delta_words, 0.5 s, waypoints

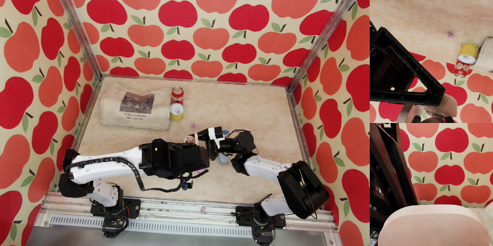R 42 716 365, -99 -13 -4, -4 -2 100, 59. L 29 687 338, 29 67 68, -94 33 8, 20. Camera 974, 2 84 54, 100 -2 0

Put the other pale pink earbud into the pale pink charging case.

R tipaway 0 close 14 L up 1 away 1 tipaway 0 open 15
